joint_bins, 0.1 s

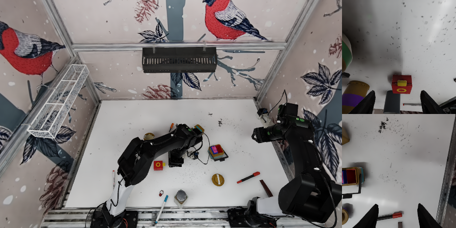R joints -18 81 76 -62 -11 -26, 312 -375 189, 41 7 -91, 17 -99 0, 53. L joints -50 122 99 -79 -13 35, 254 51 68, 4 32 -95, -100 -3 -5, 63. Camera -119 49 883, 64 0 -77, -1 -100 -1

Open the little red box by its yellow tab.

128 128 128 128 128 128 147 128 128 128 128 129 128 175
